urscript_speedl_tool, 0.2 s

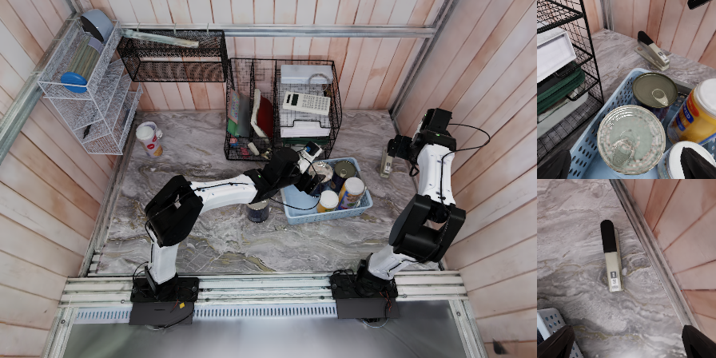R 459 750 561, 24 83 50, 91 -1 -41, 86. L 148 780 527, 72 43 54, 60 0 -80, 86. Camera 948, 1 85 53, 100 -1 0

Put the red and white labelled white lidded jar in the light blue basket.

speedl(in_tool([0.000, 0.000, 0.000, 0.00, 0.00, 0.00]), a=5) # right
rq_move(0) # right
speedl(in_tool([0.006, -0.084, -0.111, 0.33, 0.01, -0.15]), a=5) # left
rq_move(0) # left
